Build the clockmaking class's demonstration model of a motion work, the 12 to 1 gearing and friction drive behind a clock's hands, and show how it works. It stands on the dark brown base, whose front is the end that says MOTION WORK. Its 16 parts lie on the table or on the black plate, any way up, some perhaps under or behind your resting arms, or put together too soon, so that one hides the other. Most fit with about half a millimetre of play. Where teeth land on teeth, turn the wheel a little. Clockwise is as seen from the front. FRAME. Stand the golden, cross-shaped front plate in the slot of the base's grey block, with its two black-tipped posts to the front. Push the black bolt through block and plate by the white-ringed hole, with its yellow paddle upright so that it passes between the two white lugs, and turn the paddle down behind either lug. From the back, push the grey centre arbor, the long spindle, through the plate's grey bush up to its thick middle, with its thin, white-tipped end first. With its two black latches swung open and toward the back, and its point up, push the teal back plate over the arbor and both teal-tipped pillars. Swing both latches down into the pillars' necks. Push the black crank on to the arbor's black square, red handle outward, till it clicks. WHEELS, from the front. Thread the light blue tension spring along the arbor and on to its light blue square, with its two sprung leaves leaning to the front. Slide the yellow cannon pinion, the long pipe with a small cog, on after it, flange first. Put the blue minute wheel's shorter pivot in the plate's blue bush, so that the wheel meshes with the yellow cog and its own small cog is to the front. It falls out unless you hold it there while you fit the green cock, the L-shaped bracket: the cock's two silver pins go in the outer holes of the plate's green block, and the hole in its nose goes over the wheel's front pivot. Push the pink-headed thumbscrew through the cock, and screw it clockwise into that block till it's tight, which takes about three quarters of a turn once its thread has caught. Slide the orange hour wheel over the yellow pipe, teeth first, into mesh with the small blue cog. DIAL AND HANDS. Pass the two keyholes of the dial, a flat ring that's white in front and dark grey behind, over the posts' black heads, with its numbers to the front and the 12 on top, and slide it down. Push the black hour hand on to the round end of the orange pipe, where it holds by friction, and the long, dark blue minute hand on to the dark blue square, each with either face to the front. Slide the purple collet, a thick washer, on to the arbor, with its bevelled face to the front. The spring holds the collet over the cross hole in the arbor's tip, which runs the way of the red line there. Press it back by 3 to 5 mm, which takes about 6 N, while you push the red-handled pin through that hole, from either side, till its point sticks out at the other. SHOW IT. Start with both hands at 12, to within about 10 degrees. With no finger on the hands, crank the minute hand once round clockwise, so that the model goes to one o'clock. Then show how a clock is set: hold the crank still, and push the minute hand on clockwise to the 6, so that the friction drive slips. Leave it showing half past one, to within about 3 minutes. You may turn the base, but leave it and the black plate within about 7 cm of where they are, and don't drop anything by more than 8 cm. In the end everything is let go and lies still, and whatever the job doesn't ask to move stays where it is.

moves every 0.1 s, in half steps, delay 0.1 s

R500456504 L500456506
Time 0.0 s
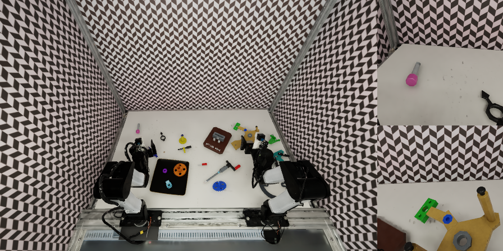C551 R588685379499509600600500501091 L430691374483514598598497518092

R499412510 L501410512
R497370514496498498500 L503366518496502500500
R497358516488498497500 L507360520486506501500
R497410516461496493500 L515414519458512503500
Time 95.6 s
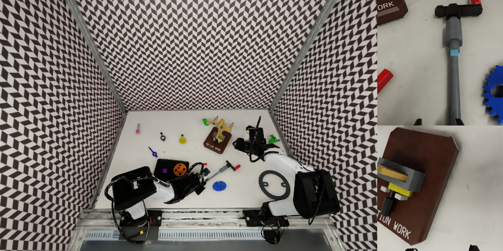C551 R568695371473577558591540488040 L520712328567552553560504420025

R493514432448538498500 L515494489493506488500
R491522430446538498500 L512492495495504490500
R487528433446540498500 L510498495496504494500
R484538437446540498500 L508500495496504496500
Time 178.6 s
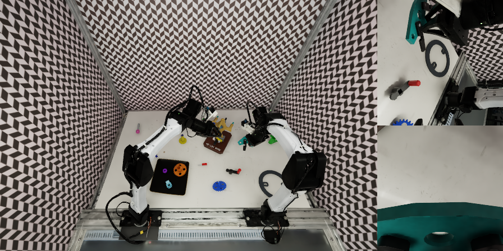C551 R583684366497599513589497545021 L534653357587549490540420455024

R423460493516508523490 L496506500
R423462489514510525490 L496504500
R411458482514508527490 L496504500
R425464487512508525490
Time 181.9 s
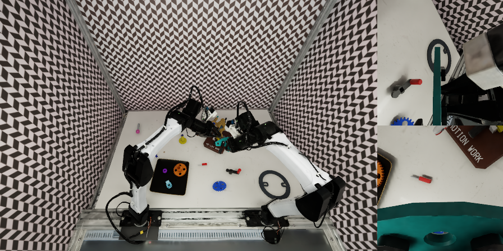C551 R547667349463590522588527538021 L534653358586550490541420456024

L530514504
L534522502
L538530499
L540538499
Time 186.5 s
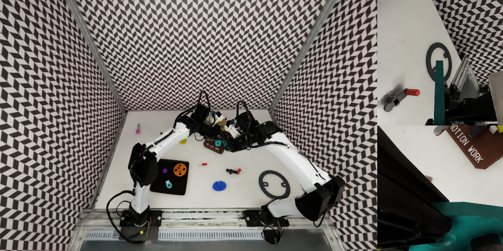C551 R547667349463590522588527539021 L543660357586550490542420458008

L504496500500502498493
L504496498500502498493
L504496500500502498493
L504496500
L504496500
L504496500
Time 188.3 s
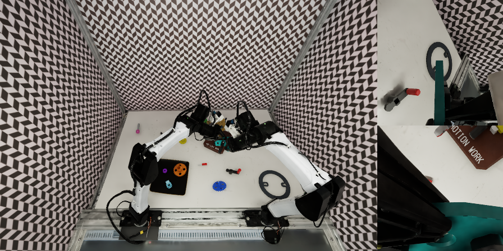C551 R547667349463590522589527538029 L543659357587549489540419457008

L496510504
L494518502498496506493
L494518502498496506493
L494518502498496506493
R498496502 L494518502498496506493
R498496502 L494518500498496506493
R498496502 L494516502498496506493
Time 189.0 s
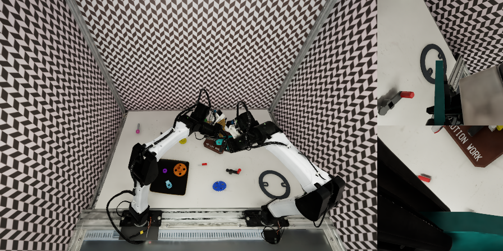C551 R548667349464591522589526538037 L544657357588547489538418457008

R498496502 L494512502500498506493
L496504502
hold
hold
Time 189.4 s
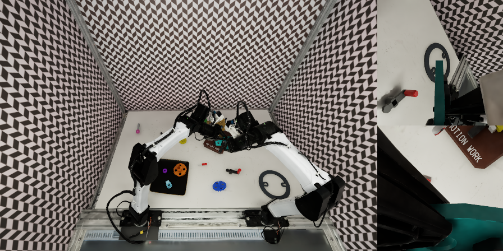C551 R547667349464590522589526538037 L543659357587549490541419458008

hold
hold
L502496500
L502496500
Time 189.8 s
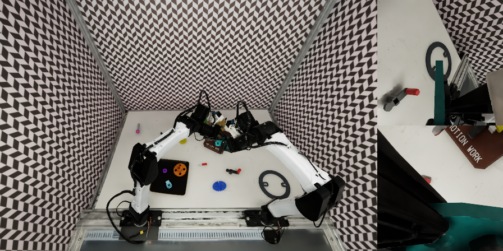C551 R547667349464590522589526538037 L543660357586550490541419458008

L502494502
L502494502
L502494502
hold
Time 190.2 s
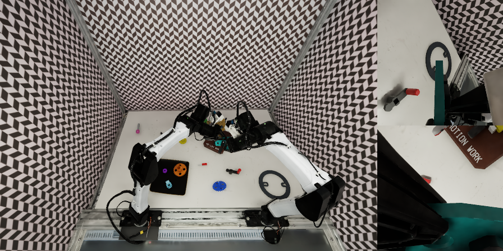C551 R547667349464590522589526538037 L543659357586549490541420457008

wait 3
R511486489496500498500
R521474478492498497500
R521472478494498496500
R515464489498498500500
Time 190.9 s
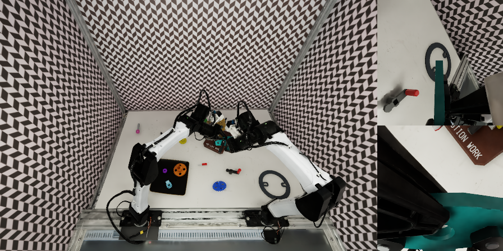C551 R548664348464591521588526539037 L543659357586549490541420457008

R514466497502498502500
R510466503502498504500
R508468505504496504500
R506472504
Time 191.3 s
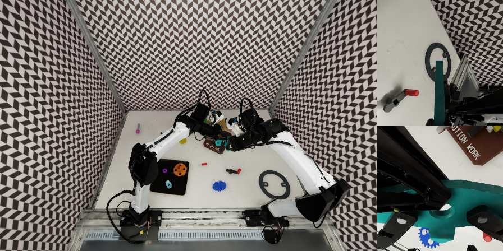C551 R549660348463590523588527540037 L543659357586549490541420457008

R506476504502496502500
R506478504502498502500
R506480504502498502500
R506482504
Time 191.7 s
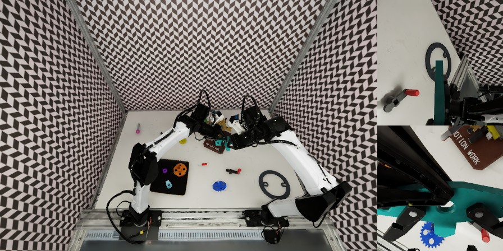C551 R549657348461589524587527541037 L543659357586549490541420457008

R504486504
R504490504
R504496504
R504498502
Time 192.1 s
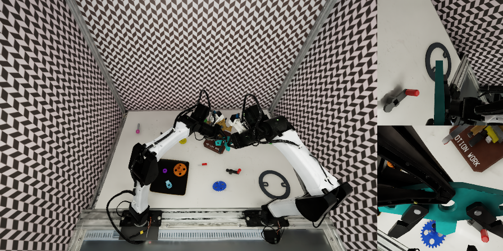C551 R549655348461588525587527542037 L543659357586549490541420457008

R504498504
R504498504
R502500504
R500504502
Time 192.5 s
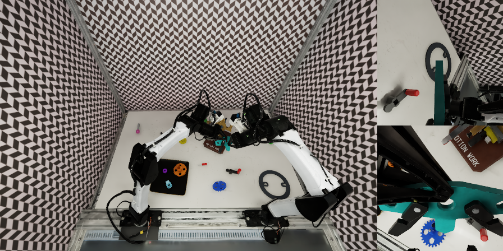C551 R550654349460588525587527542037 L543659357586549490541420457008

R500506502
hold
hold
hold
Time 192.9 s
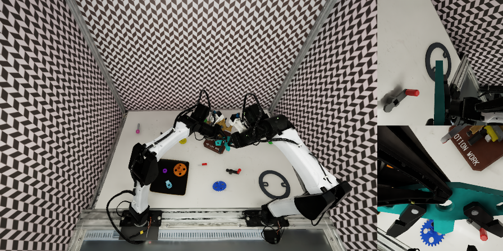C551 R550655349461589524587527542037 L543659357586549490541420457008

hold
R491490513509494507489 L475494516492492497493
R482482525517490511489 L450490534484486495493
R473476538523484514494 L431484545477480494493
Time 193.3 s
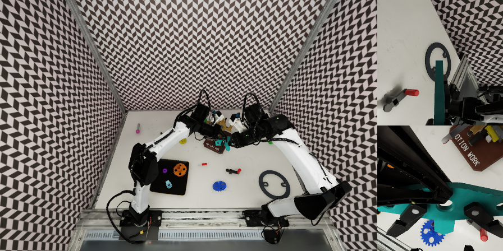C551 R550655349460588524586528543030 L543659358587549490541419458008

R474478534521486513500 L436486537482482495493
R473476538523486514500 L436482525480484495493
R471474542525484514500 L433476515477486494493
R467470548529482516500 L421468514475484492493
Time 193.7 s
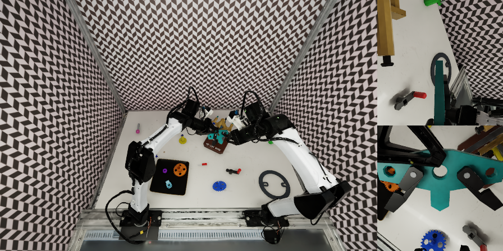C551 R546652354452583529581529552027 L533658367588546496544414472008

R473474540525486512500 L432470507479486491493
R471474540527484514500 L428468505479484491493
R469472542529484514500 L428466501477486490493
R465470547531482516500 L418466506475482488493
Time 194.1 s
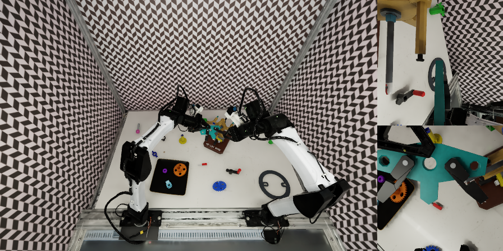C551 R543649359445576534575527560027 L522656372590543500543411484008

R471480538525486512500 L432470503479486491493
R471484540525484512500 L430472499477486490493
R469484540527484512500 L431468495477486488493
R467486544529482512500 L419464496473484486493
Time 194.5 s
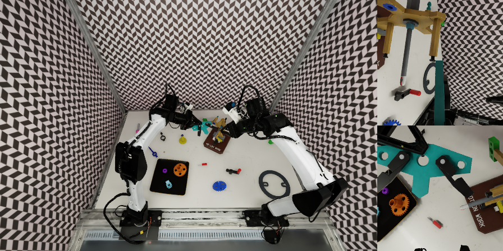C551 R539645364438569539569523569027 L512653377592539505540408497008

R472494534523486508500 L435468491479486489493
R472494534525486508500 L433468489479486487493
R470494536527484510500 L431470485477486486493
R467492540531482512500 L421468486473484484493
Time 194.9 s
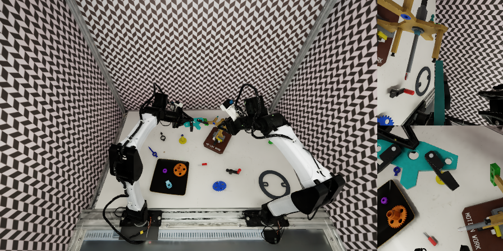C551 R536643369433562541563518576027 L501650380593535511535407509008

R465492543533482512500 L407466491473480482493
R465490543535482512500 L409464484473480482493
R465488541535482514500 L414466478473482480493
R461486541541478513500 L448472474479490483493
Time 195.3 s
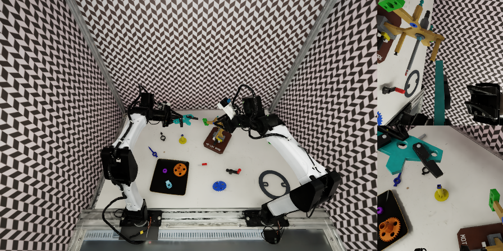C551 R531642374427552543556510583027 L486646383593530520526406523008

R459486543545476515500 L476480472485498489493
R457484541551476514500 L498486470489502493493
R459484537553474514500 L502490472492504495493
R460480529557474514500 L502490474494504494493
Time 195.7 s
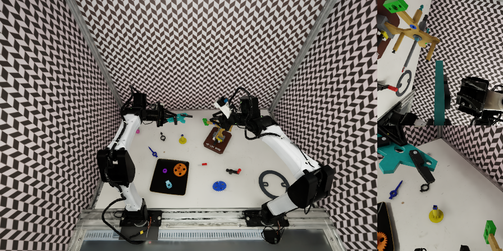C551 R526641380420541544547498588027 L482644383593528522522406528008

R460478525559474516500 L504490474496504496493
R463480517559476516500 L502490478
R465482513559476514500 L501492484
R468482504559476514500 L499498492
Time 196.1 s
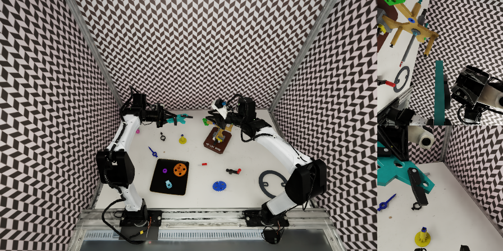C551 R521640383413526542537479590027 L482643380594527520521407529008

R472480498561478512500 L500504498
R473484492561478512500 L500506500
R475486488561478512500 L500504502
R479490483561480512500
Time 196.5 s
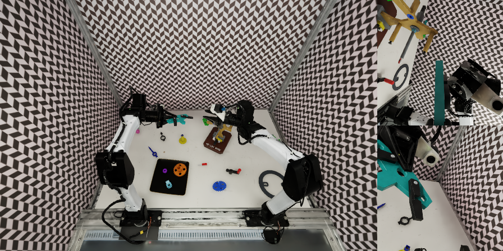C551 R517639384408511537529457585027 L482642379594527520520407530008

R480494479559480510500
R484498473559482510500
R484498471561482510500
R484504467561484510500
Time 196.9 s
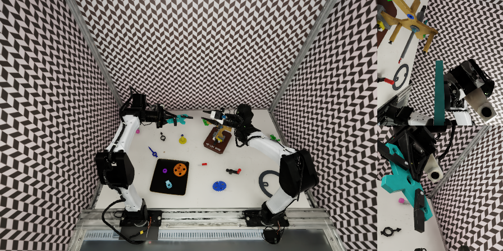C551 R515638382404497527523434572027 L482643379594527520520407530008

R482508467561484510500
R478514466559484510500
R474520466559484510500
R468528466557486508500
